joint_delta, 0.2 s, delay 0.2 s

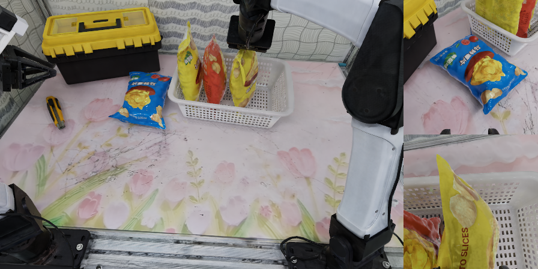R joints 27 113 107 -52 23 31, 471 -130 212, 61 -11 -79, -17 -98 1, 42. L joints 33 88 68 -58 62 76, 328 344 215, 56 -69 -46, -77 -64 2, 31. Camera -122 -27 556, 63 2 -77, 5 -100 2

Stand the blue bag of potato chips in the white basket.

R520480558438507481539
